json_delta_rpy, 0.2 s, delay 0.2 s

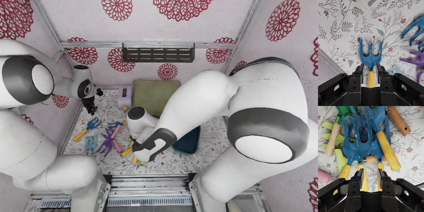R 196 46 108, 2 1 -100, -39 -92 -2, 28. L 425 401 129, -15 17 -97, -58 -81 -5, 23. Camera -129 -35 868, 63 -2 -78, -2 -100 1

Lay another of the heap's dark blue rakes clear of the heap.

{"right": {"position": {"x": -2.2, "y": 4.4, "z": -2.1}, "rotation": {"roll": -0.1, "pitch": 0.2, "yaw": 0.7}}, "left": {"position": {"x": 0.4, "y": 0.0, "z": 0.2}, "grip": 0.26}}
